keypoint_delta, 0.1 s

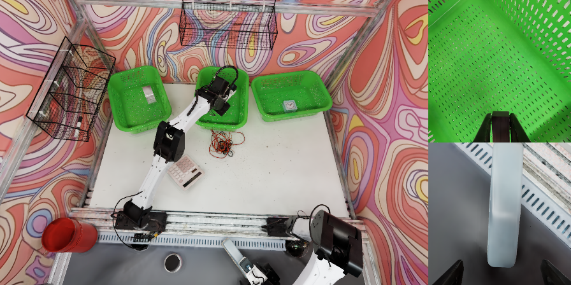R 138 901 -57, -33 85 41, 76 -2 65, 80. L 48 895 668, 27 84 46, 71 15 -69, 18. Camera 963, 1 89 46, 100 -1 0

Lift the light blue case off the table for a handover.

R495519505498500500511502498 L503513503488498512513503488
